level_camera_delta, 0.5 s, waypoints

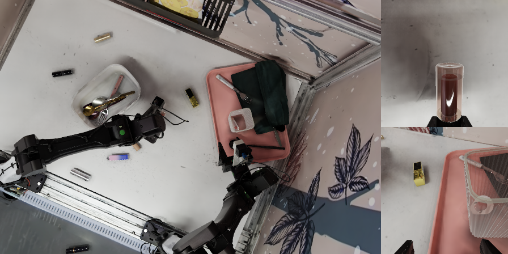R 137 1037 35, -29 39 87, 96 15 26, 61. L -129 1067 101, 28 94 20, 85 -14 -52, 20. Camera 1115, 0 100 9, 100 0 0

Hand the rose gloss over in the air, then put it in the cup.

R433476492462480506499 L537464485536557461480
